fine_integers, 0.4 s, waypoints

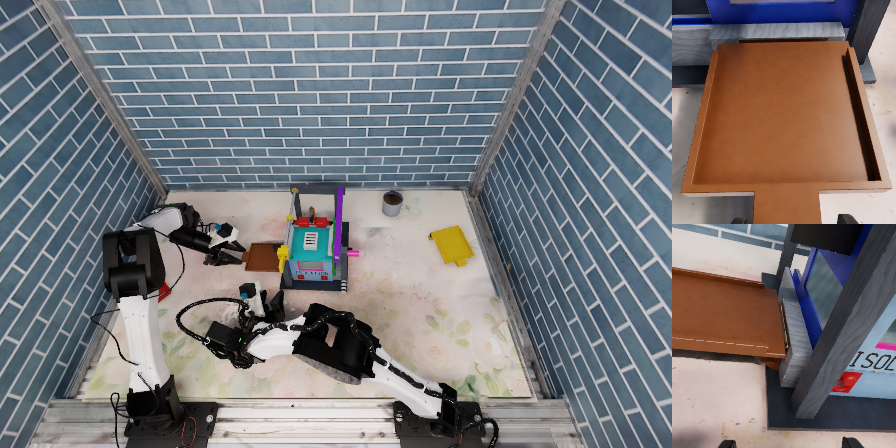R 290 103 58, 95 -19 -24, -13 -96 26, 50. L 424 220 53, -5 -84 -54, -100 6 0, 42. Camera -120 -86 875, 63 1 -78, 0 -100 -2
29015,10268,5832,22660,795,17355,4972,42430,22034,5262,15581,-16505,8500,4239

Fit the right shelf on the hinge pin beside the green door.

25284,6699,12920,25630,1663,16042,5054,43461,26387,11152,16223,-17499,8494,4273
